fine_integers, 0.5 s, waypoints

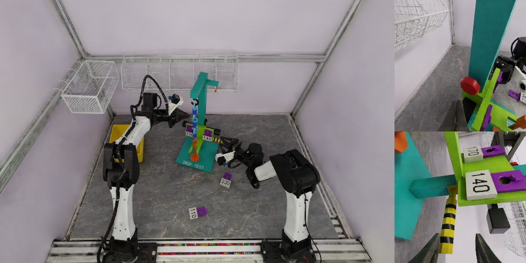R 455 -79 114, 70 71 -6, 15 -7 99, 44. L 527 95 229, 24 -93 -26, -97 -25 -1, 0. Camera -102 56 877, 63 -1 -77, -1 -100 1
45451,-7900,11356,9065,18099,18170,4354,52677,9456,22882,16068,-12520,12358,0

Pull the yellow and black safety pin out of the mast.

46062,-6906,9956,9358,18292,18154,4398,52764,9526,22937,16071,-12480,12394,0
